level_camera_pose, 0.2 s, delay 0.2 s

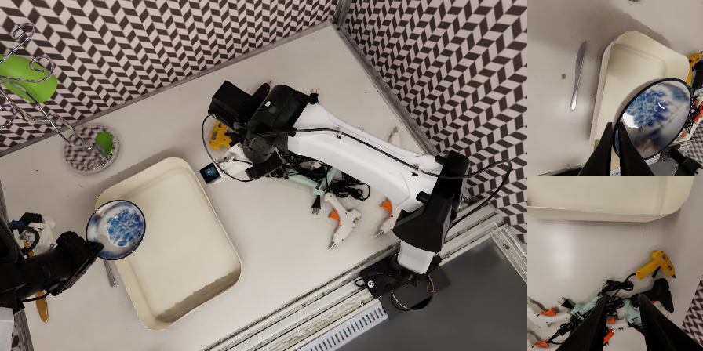R -34 593 225, -23 97 6, -51 -17 84, 41. L -343 603 37, 14 93 34, 67 -35 66, 6. Camera 750, 0 95 31, 100 0 0
R492648306477597506449483584041 L414651259514593534567465566006

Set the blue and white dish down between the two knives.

R490655312481598506467488594043 L400652252510593534560467573000
